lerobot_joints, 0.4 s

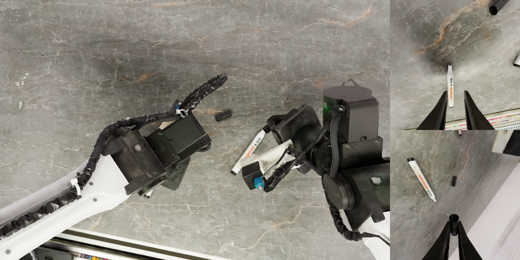R joints 21 92 65 -34 -15 -115, 353 -122 129, 35 42 -84, 55 64 55, 13. L joints -44 104 69 -49 -1 -32, 249 65 54, 6 -7 -100, -21 -98 6, 28. Camera 233 9 748, 13 2 -99, 20 -98 1
{"right_j1.pos": 20.9, "right_j2.pos": 92.4, "right_j3.pos": 65.4, "right_j4.pos": -33.5, "right_j5.pos": -15.2, "right_j6.pos": -115.1, "right_grip.pos": 15, "left_j1.pos": -44.0, "left_j2.pos": 103.7, "left_j3.pos": 69.5, "left_j4.pos": -49.2, "left_j5.pos": -0.8, "left_j6.pos": -32.2, "left_grip.pos": 30}

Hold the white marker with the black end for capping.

{"right_j1.pos": 20.9, "right_j2.pos": 92.4, "right_j3.pos": 65.4, "right_j4.pos": -33.7, "right_j5.pos": -15.2, "right_j6.pos": -115.1, "right_grip.pos": 0, "left_j1.pos": -43.1, "left_j2.pos": 105.5, "left_j3.pos": 68.4, "left_j4.pos": -48.1, "left_j5.pos": -1.0, "left_j6.pos": -31.1, "left_grip.pos": 31}
